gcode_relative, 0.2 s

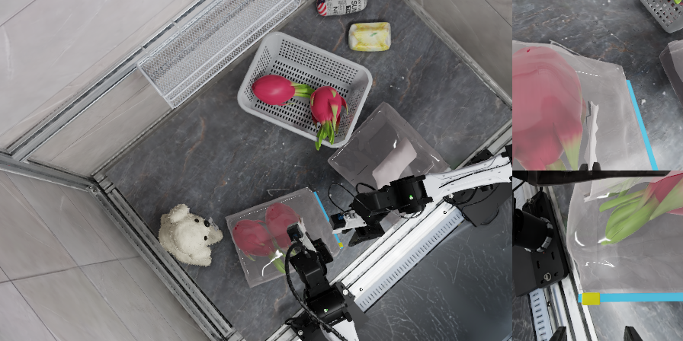R 127 116 134, -15 68 -72, 82 -32 -47, 39. L 205 206 138, 54 -41 -74, -29 -91 30, 2. Camera 305 304 1351, 11 -9 -99, -65 -76 0

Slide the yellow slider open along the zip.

T1 G91 G1 X-1.6 Y7.5 Z-5.4 A0.2 B-0.3 C0.5 S38.0
T2 G91 G1 X0.0 Y0.0 Z0.0 A0.0 B0.0 C0.0 S0.0
